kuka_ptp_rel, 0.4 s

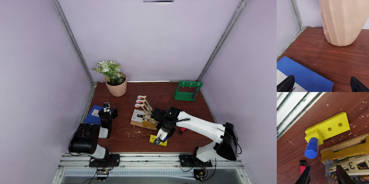R joints 57 87 73 -77 1 -85, 143 -96 136, 0 -2 -100, 63 78 -2, 40. L joints -3 87 13 58 -14 1, 358 325 95, 94 19 -28, 17 -98 -8, 86. Camera -123 67 884, 64 1 -77, 0 -100 -1

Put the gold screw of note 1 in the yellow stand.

R: PTP_REL {A1 -7.26, A2 3.43, A3 4.35, A4 1.39, A5 -0.08, A6 24.39}
R: GRIP(39.5)
